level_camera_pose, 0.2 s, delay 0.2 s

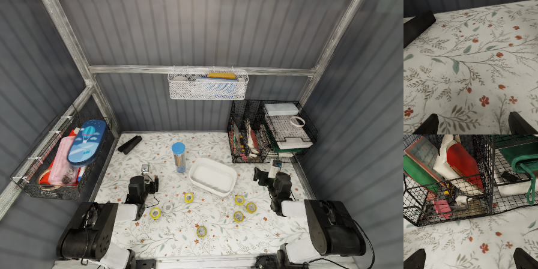R 345 777 454, 0 38 92, 99 15 -6, 90. L -264 812 426, -5 50 87, 99 12 -1, 73. Camera 871, 1 74 67, 100 -2 0
R586694364500538592599515494090 L434703357495550587599512499073

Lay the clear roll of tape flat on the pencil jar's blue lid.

L442703344513560579596511476072
